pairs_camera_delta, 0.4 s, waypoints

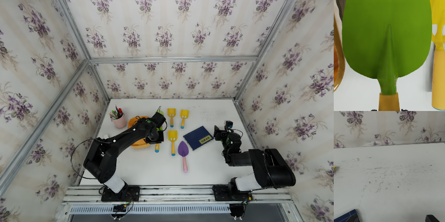R 352 108 892, 1 -60 80, 100 5 2, 59. L -59 189 846, 15 50 86, 99 -14 -9, 20. Camera 877, -1 -64 -76

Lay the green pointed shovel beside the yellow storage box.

R: position x=+0 y=+0 z=+0 rotation rx=-0.1 ry=+0.0 rz=+0.0 grip=+1 | L: position x=+12 y=+43 z=+44 rotation rx=+3.4 ry=-2.2 rz=+2.2 grip=-20
